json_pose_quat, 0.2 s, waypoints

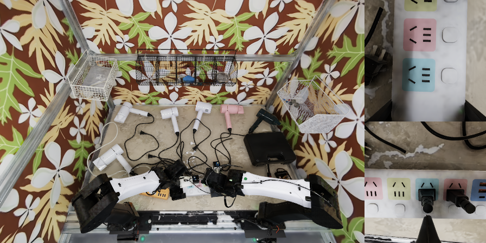R 128 -105 63, 25 2 -97, 10 -99 0, 0. L 142 61 27, 5 -41 -91, -99 -12 0, 78. Camera -108 68 887, 62 -1 -78, -1 -100 0
{"right": {"position": [0.128, -0.105, 0.063], "rotation": [0.005, -0.991, -0.051, -0.127], "gripper": 0.000}, "left": {"position": [0.142, 0.061, 0.027], "rotation": [0.140, 0.729, -0.650, 0.160], "gripper": 0.078}}

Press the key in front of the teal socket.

{"right": {"position": [0.134, -0.104, 0.052], "rotation": [0.002, -0.988, -0.047, -0.149]}, "left": {"gripper": 0.069}}
